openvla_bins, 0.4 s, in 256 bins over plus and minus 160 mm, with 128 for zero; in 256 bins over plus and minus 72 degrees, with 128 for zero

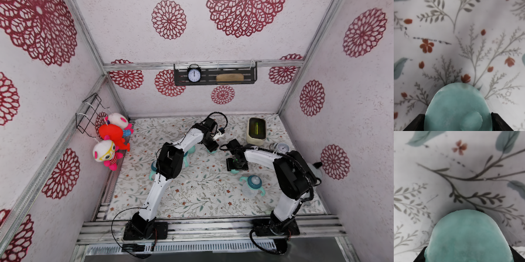R 223 217 956, 2 49 87, 100 -4 0, 66. L 99 95 1039, 36 41 84, 53 65 -55, 64. Camera 895, -2 -64 -76

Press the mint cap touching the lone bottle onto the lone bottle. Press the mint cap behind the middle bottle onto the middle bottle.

128 113 109 129 128 128 151 125 114 110 128 128 128 153
